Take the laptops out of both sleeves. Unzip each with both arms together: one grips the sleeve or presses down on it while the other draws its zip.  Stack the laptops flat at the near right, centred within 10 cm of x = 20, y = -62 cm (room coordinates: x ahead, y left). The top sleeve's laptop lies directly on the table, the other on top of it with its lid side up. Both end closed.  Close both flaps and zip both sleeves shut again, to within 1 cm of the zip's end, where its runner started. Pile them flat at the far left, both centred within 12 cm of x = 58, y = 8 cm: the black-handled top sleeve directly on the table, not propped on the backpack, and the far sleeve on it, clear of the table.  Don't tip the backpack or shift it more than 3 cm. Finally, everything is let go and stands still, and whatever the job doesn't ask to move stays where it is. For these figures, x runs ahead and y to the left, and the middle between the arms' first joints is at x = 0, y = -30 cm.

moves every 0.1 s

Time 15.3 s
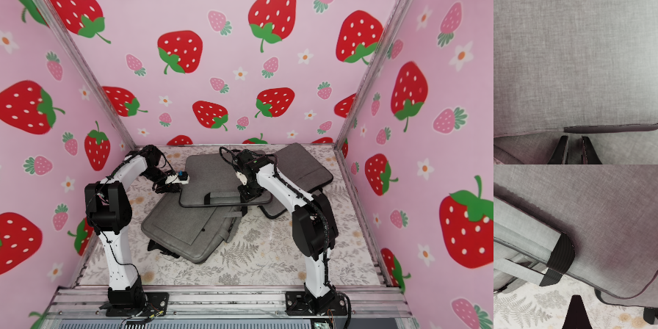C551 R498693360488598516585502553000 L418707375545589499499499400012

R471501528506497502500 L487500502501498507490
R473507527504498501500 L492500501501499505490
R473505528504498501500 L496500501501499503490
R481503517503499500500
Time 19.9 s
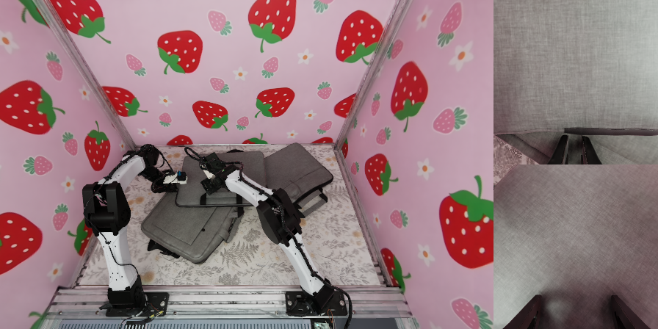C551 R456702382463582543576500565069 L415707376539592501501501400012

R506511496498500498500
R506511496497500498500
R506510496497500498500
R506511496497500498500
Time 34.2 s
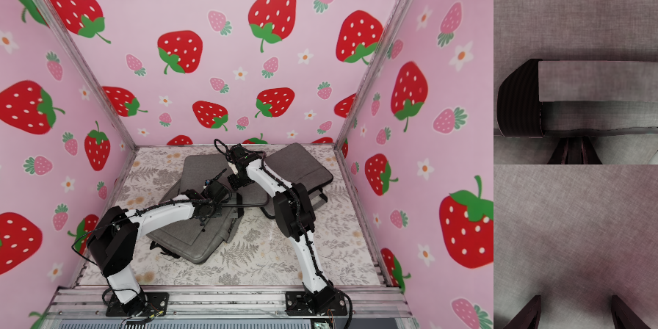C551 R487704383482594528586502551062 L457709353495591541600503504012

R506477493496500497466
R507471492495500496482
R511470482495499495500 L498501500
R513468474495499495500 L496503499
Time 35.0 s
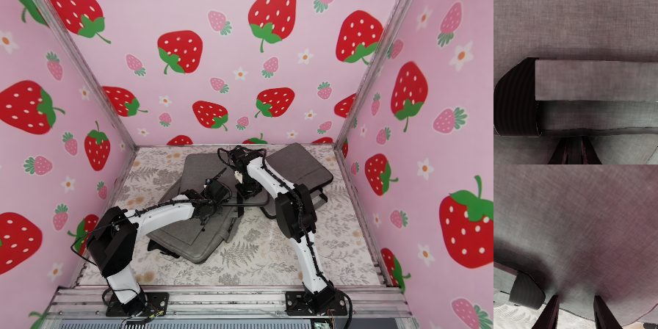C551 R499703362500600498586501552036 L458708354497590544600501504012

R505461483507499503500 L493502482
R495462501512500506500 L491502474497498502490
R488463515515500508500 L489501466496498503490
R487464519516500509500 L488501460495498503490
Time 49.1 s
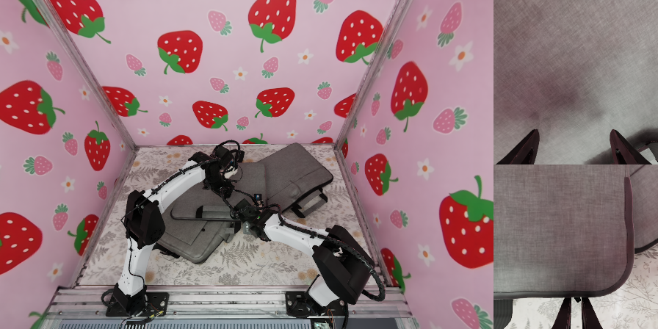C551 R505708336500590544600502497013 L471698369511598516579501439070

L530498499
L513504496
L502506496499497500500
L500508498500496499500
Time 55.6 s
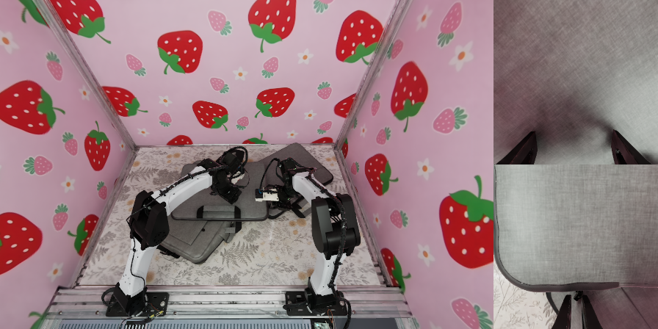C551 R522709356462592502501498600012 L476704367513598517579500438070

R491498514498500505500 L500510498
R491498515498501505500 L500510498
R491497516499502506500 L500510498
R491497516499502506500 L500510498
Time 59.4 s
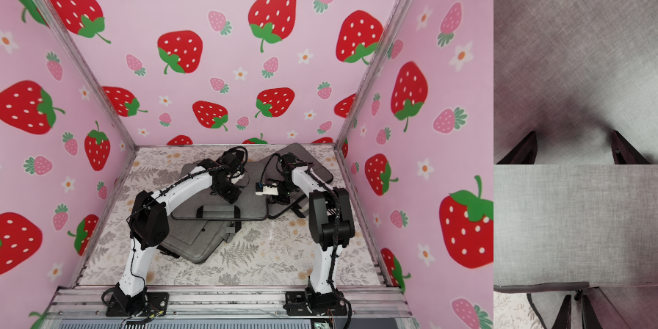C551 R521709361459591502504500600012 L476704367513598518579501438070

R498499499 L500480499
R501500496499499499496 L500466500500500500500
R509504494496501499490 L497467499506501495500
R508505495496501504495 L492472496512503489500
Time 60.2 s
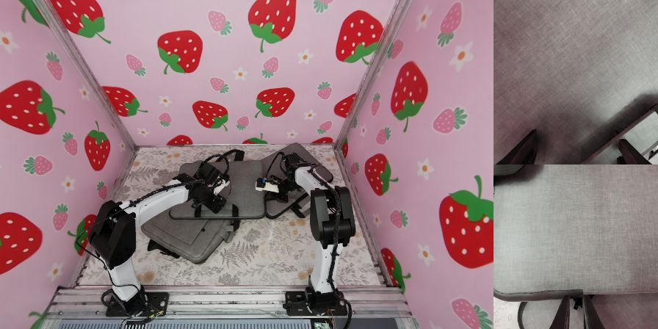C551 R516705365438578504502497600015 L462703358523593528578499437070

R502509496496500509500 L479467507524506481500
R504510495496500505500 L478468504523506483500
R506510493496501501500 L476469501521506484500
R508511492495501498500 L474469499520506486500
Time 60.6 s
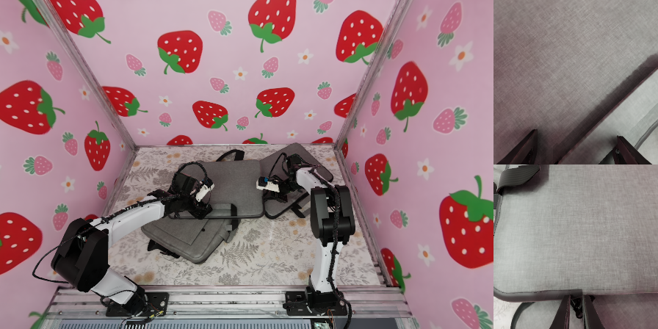C551 R514705366431572504501496600015 L452702355534586538576499436070

R509511491495501496500 L473470498519506487500
R510511491495501495500 L473471496519507488500
R510512491495502495500 L473471495518507488500
R510511491494502495500 L473472494518507489500
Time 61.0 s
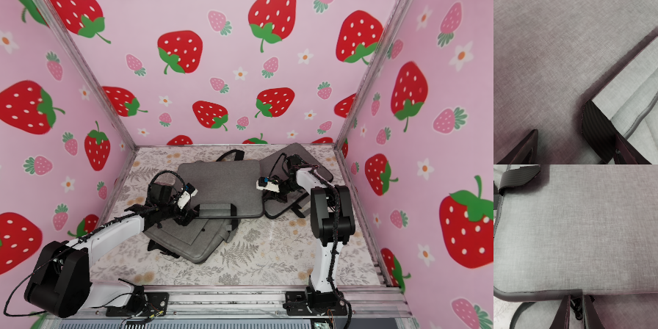C551 R514705365430572504501495600015 L437702350542578547576498435070

R510510492495501495500 L473472493518508489500
R508508494496501495500 L475473493517508490500
R507508493496501495500 L486473497515508492500
R507508494496501495500 L491474498515508494500
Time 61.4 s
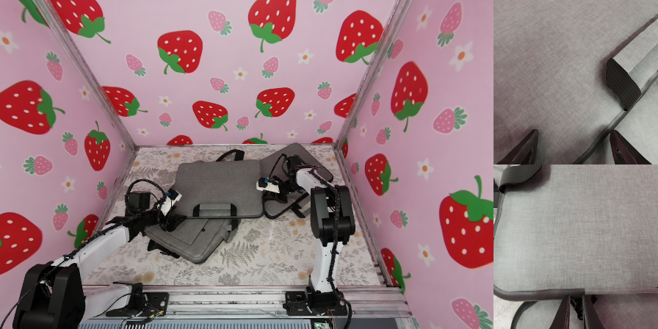C551 R514706365431572504501496600015 L426702346548571551575497434070

R506507494496501496500 L493475498514508494500
R505505495497501497500 L490476498514507495500
R503504497 L492475499513506496500
R502503499 L495476499512507496500
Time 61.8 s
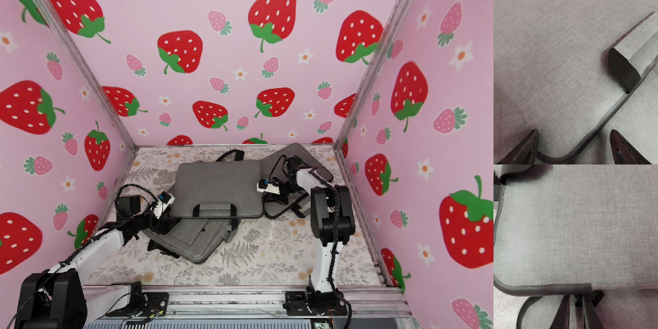C551 R515707363433574502501499600015 L421701345551567554574497433070

L497478499511506497500
L497480499510505497500
L498481498509505497500
L497480499509505497500
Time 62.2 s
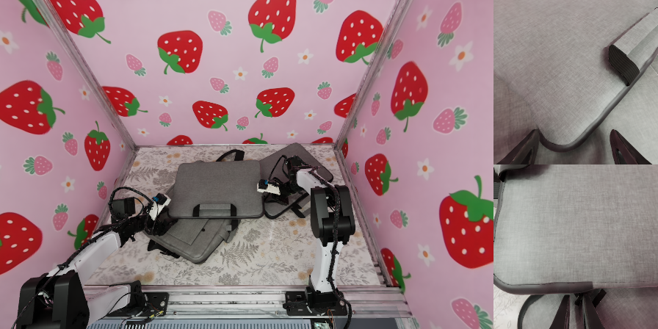C551 R516708363434575501501499600015 L419700344553564555573498432070

L497480499508505497500
R499499501 L500481499508504498500
R499499501 L503482500507504498500
R499499501 L505482501507504498500
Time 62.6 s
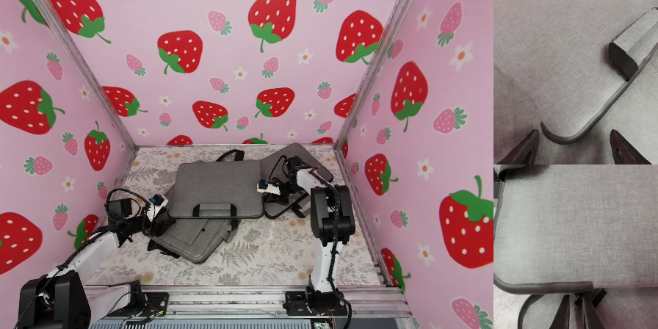C551 R516708363434575501501499600015 L418700343554563555572498431070

R499499501 L504481502507503499500
R499498502 L504482502507503499500
R499498502 L503482502507503499500
R499498502 L503484502506503499500
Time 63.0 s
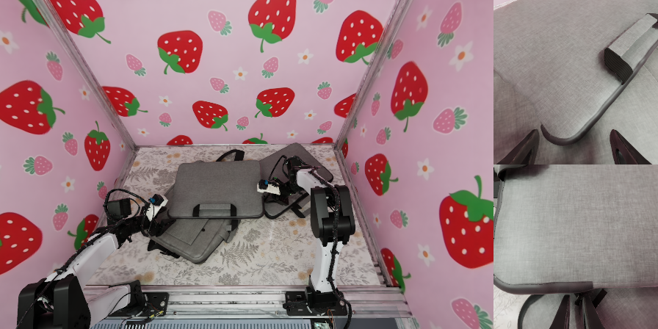C551 R516708363434575501501499600015 L418698343556561557571500430070

R499498502 L502489502504502499500
R499498502 L500493503
R499498502 L499494503
R499498502 L499495504
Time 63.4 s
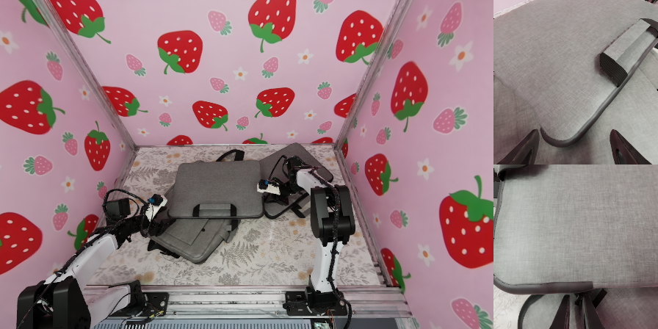C551 R516708363434575501502500600015 L419697343557559557570501429070

R499498501 L499496503
R499498501 L499498502
R499498501
R499499501
L497513502500498500500
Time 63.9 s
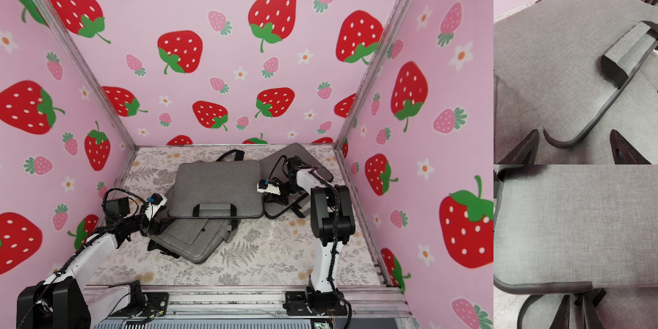C551 R516708363434575502502499600015 L419695343557559558570502429070

L495524502500497500500
L494533502500497501500
L496531500499497500500
L501522501501497501500
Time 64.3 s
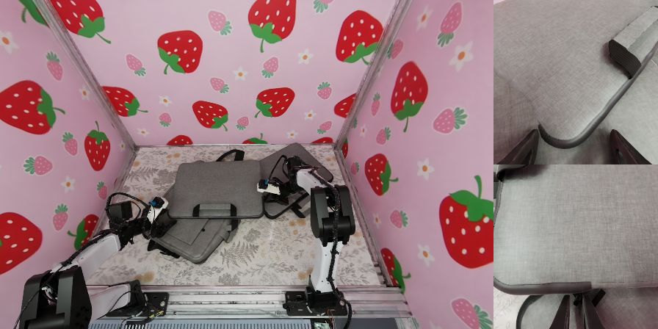C551 R516708363434575502502499600015 L418703343556559558571501430070

L505516502502496501500
L505514501501496501500
L508512500499496501500
L508509500499497501500
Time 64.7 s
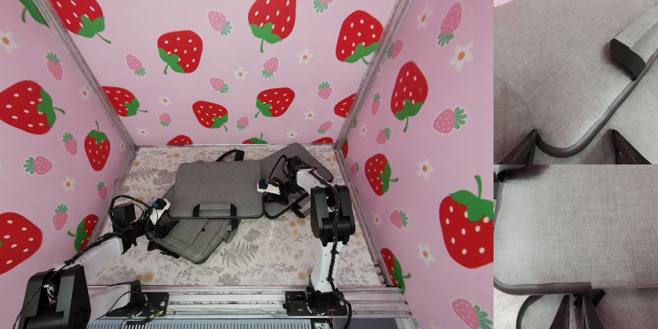C551 R516708364433575502502499600015 L419704344555557561572504431070

L509509499498497501500
L507509497498498500500
L509509495
L511509494
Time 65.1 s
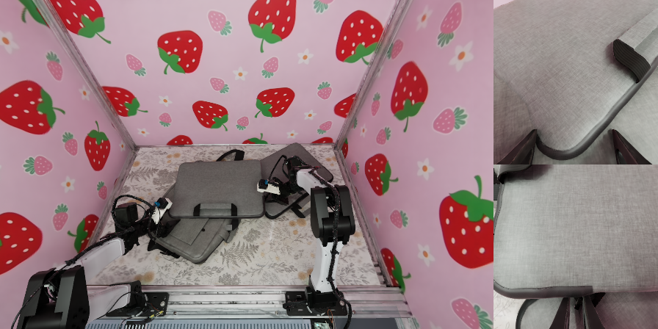C551 R516708364433575502502499600015 L420704345553558562574505433070

L514508493
L514508492497500499500
L512509492497501498500
L510509492497501498500
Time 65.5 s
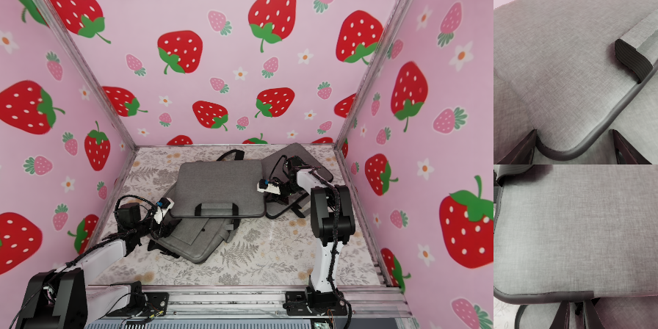C551 R516708364433575502502498600015 L421704345551558563575506434070

L510509492497502498500
L510509492497502498500
L510508492497502498500
L509508492497502498500
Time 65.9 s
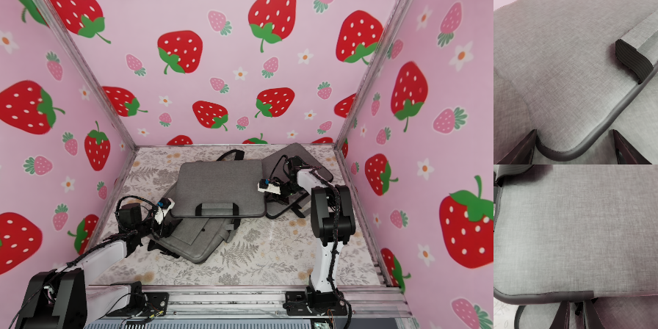C551 R516708364433575503502498600015 L422705346551557564575507435070

L507507492496502498500
L506507492496503498500
L505507492496503498500
R499499499 L505507492496503498500
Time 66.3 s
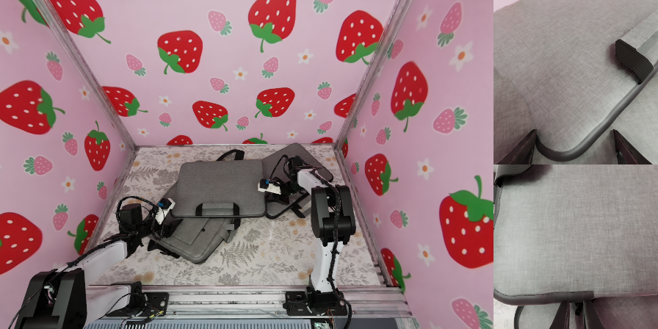C551 R517708364433575503503498600015 L422705345551557565575507435070

L505507492496502499500
L505506492496502499500
R499499499 L504506492496502499500
R499499499 L504506492496502499500
R499499499 L504506492496502499500
R499499499 L504506493496502499500
R499499499 L504506493496502499500
R499499499 L504506493496502499500
R499499499 L504506493496502499500
R499499499 L504506492496502499500
L507505493499506503500
R498499499 L511504493502509507500
R499499500 L510499493506513511500
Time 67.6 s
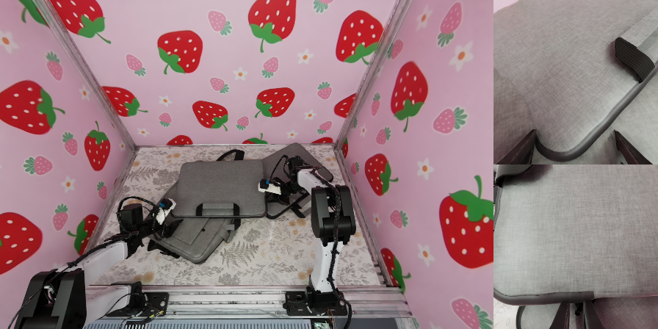C551 R517708364434575502503499600015 L422705346549558565574511434071

R498499501 L509492492509517513500
R498499501 L508485492511519514500
R497498501 L506478494511519513500
R496498500 L504472497512518512500
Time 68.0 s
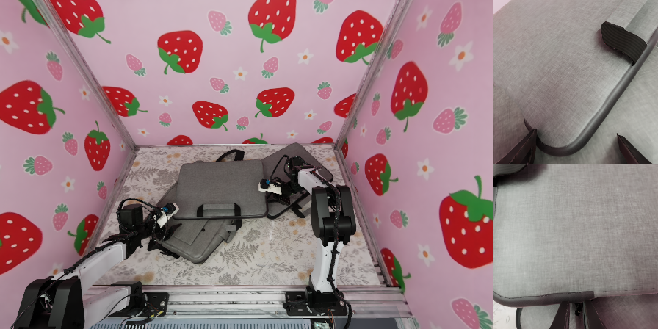C551 R518708364435576503503499600015 L423705342549562561563523426071

R496498500 L503466501514517510500
R496498500 L501469505513512507500
R498498502 L494475510512505506500
R502499505 L489481514510499506500
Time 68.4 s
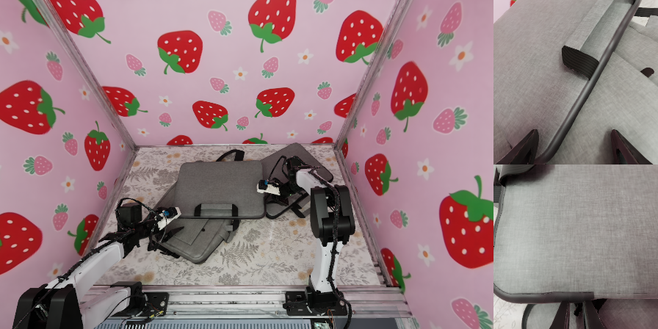C551 R516708362434575500501501600015 L427701338558561554550525417071

R503499507 L487481517510497506500
R503499506 L486480519511495506500
R503499506 L485480521511495506500
R503499506 L486482519510495506500
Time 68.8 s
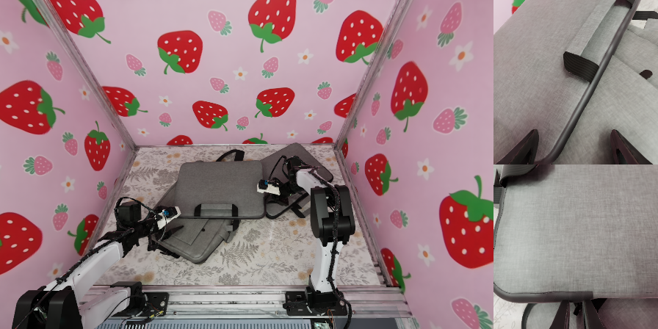C551 R516708362433575500501501600015 L427698340558560555548530418071

R503500505 L488489514507495505500
R502500504 L490495509504495503500
R502500503 L493498506503497502500
R501500503 L496499503
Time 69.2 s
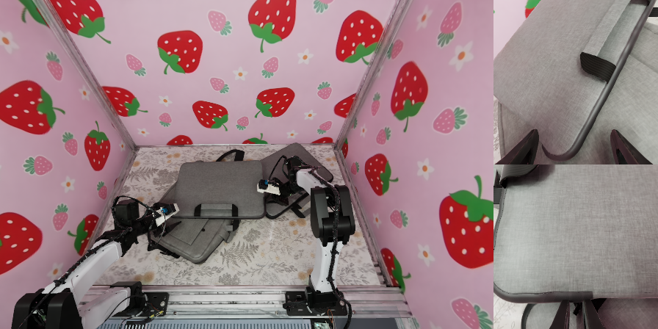C551 R516708362433574500501501600015 L424696343554559561550536421071

R501500503
R501500502
R501500502
hold
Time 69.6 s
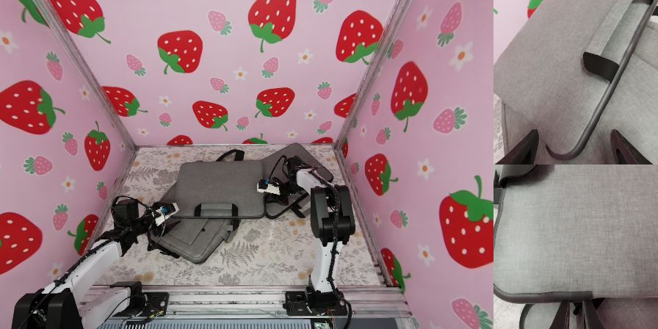C551 R516708363433574501502500600015 L424696343553558561550536422071

L501502499
L501502499
L501502499
L501502498
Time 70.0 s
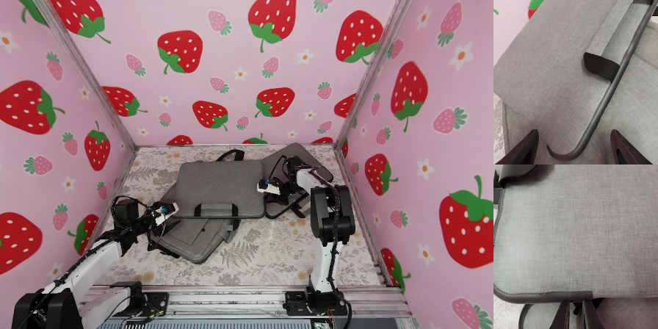C551 R516708363433574501502500600015 L424696343553558562550537422071

L501502498
L501502498
L497501499494496494500
L493500501490492490500
L490500501486488485500
L491499501484487482500
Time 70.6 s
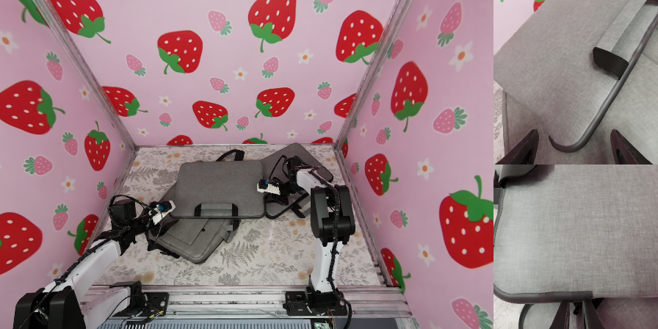C551 R516708363433574501502500600015 L421696344552558562559528424071

L492497502483486481500
L493497502483486480500
L495507501487491485500
L496518500491495489500
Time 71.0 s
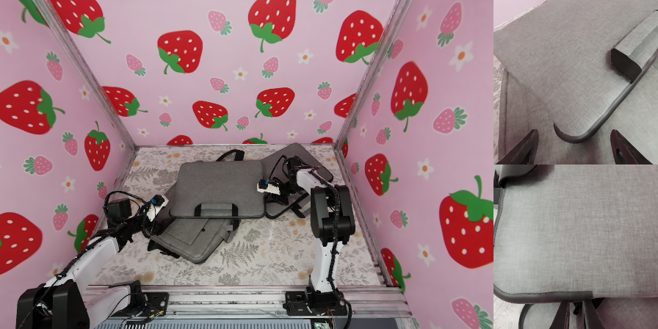C551 R516708363433574501502500600015 L417697345552559562572509431071

L498526500494498493500
L499530499497499495500
L501520500499500497500
L503509502
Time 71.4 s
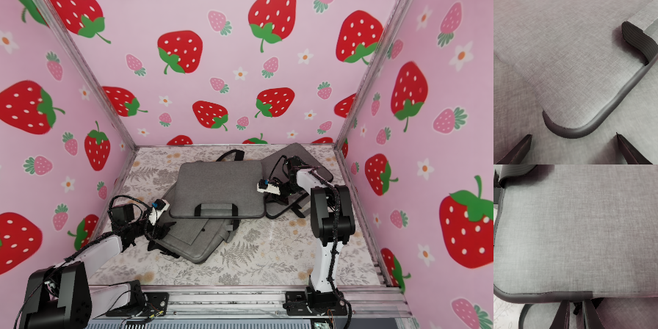C551 R516708363433574501502500600015 L416706344553561560573503432071

L504501504502501498500
L509501502
L514503500499501497500
L517503497498500497500
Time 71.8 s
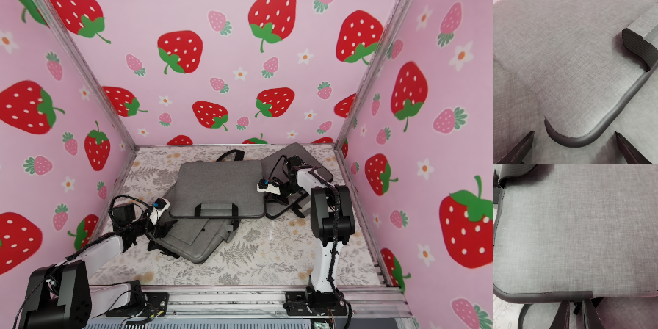C551 R516708363433574501502500600015 L417706345553558561573505432071

L517503497
L513503497
L508501499
L510500499
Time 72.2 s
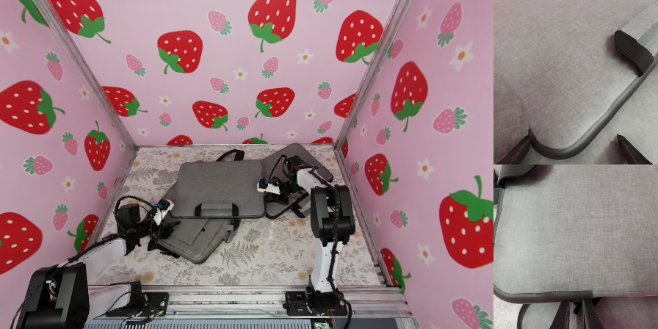C551 R516708364433575502502499600015 L421707344553559561574504433071

R500501498 L512500498
R500501498 L515500497
R499501498 L517500496
R498501498 L516500496500503498500
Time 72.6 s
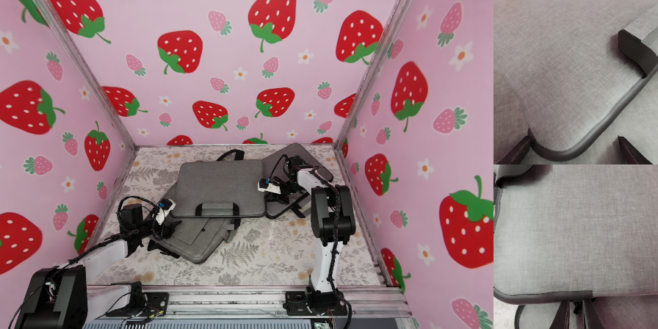C551 R517708364434575503503498600015 L422707345550560563576505435071

R499501497 L514500496499504497500
R498501497 L512500495499504497500
R498501497 L512499495499505497500
R498501497 L512500495499505497500
R498501497 L512499495499505497500
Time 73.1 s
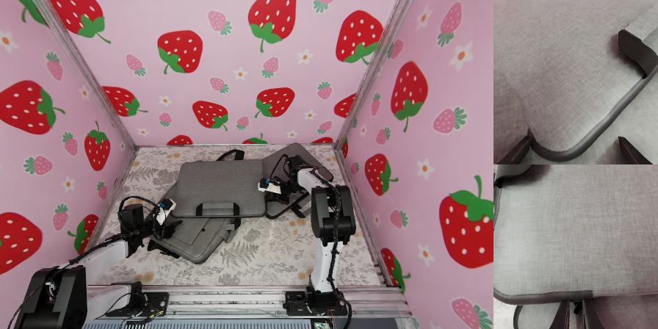C551 R517708365434575503503498600015 L422707345550560563576506435071

R498501497 L512499495499505497500
R498501497 L511499495499505497500
R498500497 L511499495499505497500
R498500497 L510500495499505497500
R498500497 L510500495499505497500
R498500497 L510500495499505497500
R498500497 L510500495499505497500
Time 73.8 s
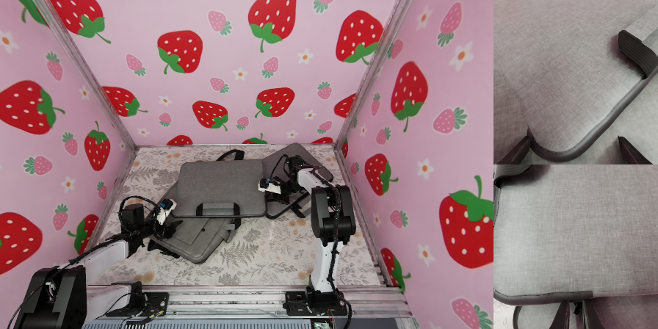C551 R517708365434575503503498600015 L423707345550560563576505435071

R498500497 L510500495499505497500
R498500497 L509500495499505497500
R498500497 L509500495499505498500
R498500497 L509500495499505498500
R498500497 L509500495499505497500
R498500497 L511498495503509502500
R498500497 L512496495507513507500
R498500497 L511491495511517511500
R498500497 L511484495513520513500
R498500498 L510478495514521513500
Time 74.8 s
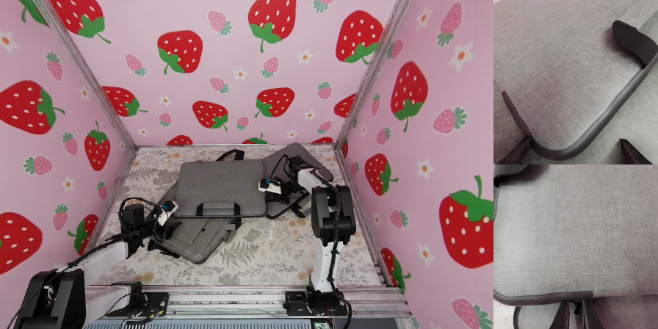C551 R517708365434575504503498600015 L422706344548561563570516431071

R497500498 L509474496514521513500
R497499497 L508469499514520511500
R496499497 L506464502515519510500
R495499497 L506468504513515506500
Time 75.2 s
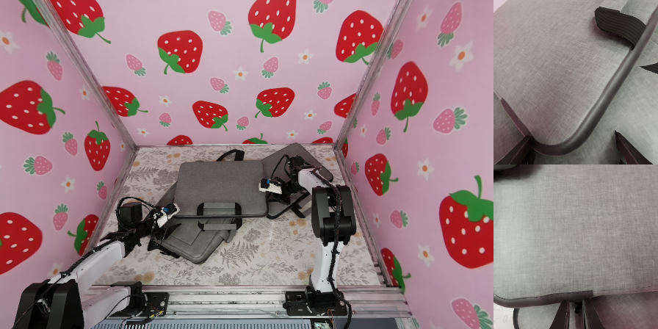C551 R518708365435576504504498600015 L422703342548564560560527424071

R495498497 L507473503511513502500
R495498498 L508480503509510500500
R495498498 L508481503508509498500
R495498498 L508481503507508497500
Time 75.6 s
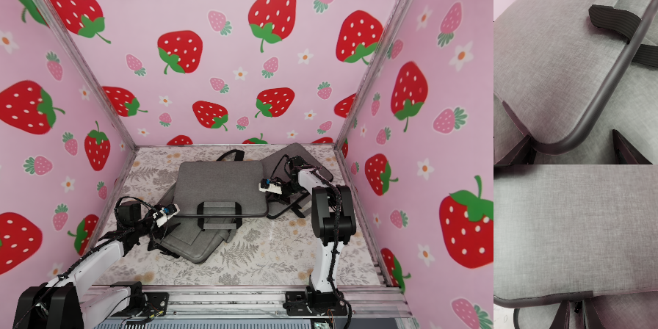C551 R518708364435576504504498600015 L422702343548564560554532423071

R495498498 L508481503507508497500
R495498498 L509481503507507497500
R495498498 L509484503506506497500
R495498499 L508489501504505497500
